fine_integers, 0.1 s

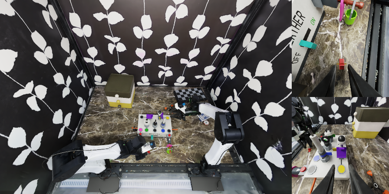R 332 -127 142, 3 94 -33, 100 -3 0, 33. L 106 53 37, 14 -56 -81, -97 -24 -1, 30. Camera -118 68 886, 63 -1 -77, 0 -100 1
33193,-12712,14217,-14790,-14358,-10458,3345,10557,5273,3669,21071,-16611,6842,3021

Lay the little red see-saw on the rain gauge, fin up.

33196,-12709,14239,-14771,-14347,-10470,3442,10697,4662,3097,20990,-16575,6959,3060
